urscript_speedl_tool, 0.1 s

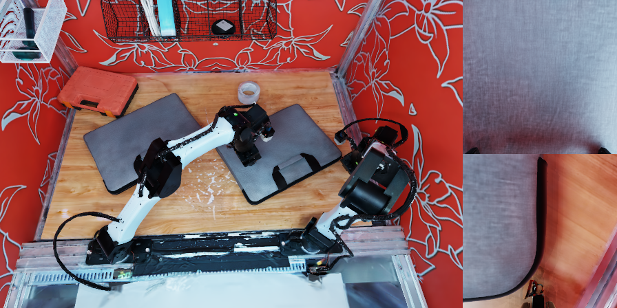R 441 892 454, 3 92 38, 84 -24 49, 9. L 65 867 468, 19 98 11, 48 0 -88, 76. Camera 916, 1 88 48, 100 -1 0

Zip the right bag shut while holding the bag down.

speedl(in_tool([0.022, 0.042, 0.016, 0.11, 0.06, -0.55]), a=5) # right
rq_move(255) # right
speedl(in_tool([0.000, -0.002, 0.004, 0.00, 0.00, 0.00]), a=5) # left
rq_move(44) # left
